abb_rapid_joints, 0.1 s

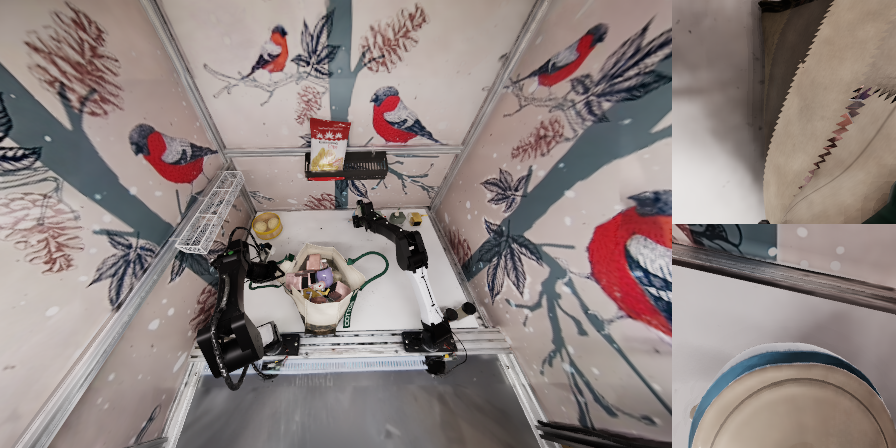R joints 21 145 117 -12 4 3, 624 -85 48, 72 19 -67, 26 -97 0, 61. L joints 21 70 58 -73 37 18, 220 280 174, 25 -53 -81, -5 -84 54, 10. Camera -120 59 884, 65 -1 -76, -2 -100 0
T_ROB_R: MoveAbsJ [21.0,145.4,116.7,-12.2,4.2,2.9], vmax, fine, tool0;
T_ROB_R: g_MoveTo 60.9;
T_ROB_L: MoveAbsJ [20.6,70.3,57.9,-73.2,36.7,18.1], vmax, fine, tool0;
T_ROB_L: g_MoveTo 10.5;

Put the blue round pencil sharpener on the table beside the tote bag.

T_ROB_R: MoveAbsJ [21.1,145.1,117.1,-12.9,4.3,2.9], vmax, fine, tool0;
T_ROB_R: g_MoveTo 80.9;
T_ROB_L: g_MoveTo 5.0;
